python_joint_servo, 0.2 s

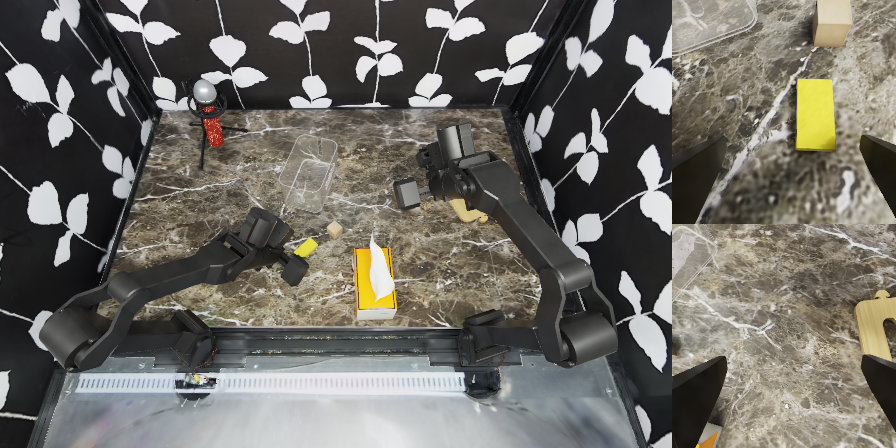R joints 17 74 63 -44 0 0, 322 -203 181, 54 18 -82, 31 -95 0, 86. L joints -37 72 26 -5 3 4, 236 114 40, 47 -42 -77, -67 -74 -1, 86. Camera -152 -13 859, 49 1 -87, 0 -100 -1
right.servo_j([0.305, 1.296, 1.104, -0.768, -0.004, -0.005])
right.gripper.move(0.086)
left.servo_j([-0.651, 1.261, 0.453, -0.082, 0.044, 0.066])
left.gripper.move(0.086)

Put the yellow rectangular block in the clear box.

left.servo_j([-0.702, 1.267, 0.425, -0.041, 0.046, 0.058])
